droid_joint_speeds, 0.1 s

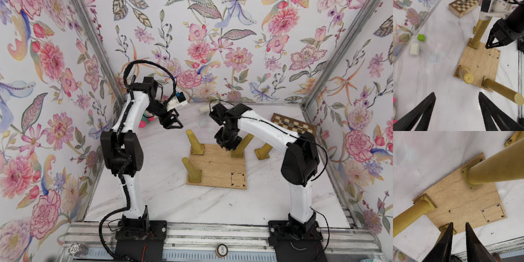R joints 40 117 105 -73 2 75, 318 -45 130, 9 3 -100, -59 -80 -8, 23. L joints -4 115 112 -76 40 62, 407 166 218, 11 -65 -75, -95 -29 12, 76. Camera -148 75 858, 61 1 -79, 0 -100 -1

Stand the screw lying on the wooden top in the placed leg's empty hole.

[0.06, 0.21, 0.08, 0.05, -0.08, 0.08, 0.77, 0.02, -0.02, 0.00, 0.06, -0.01, -0.10, 0.19]
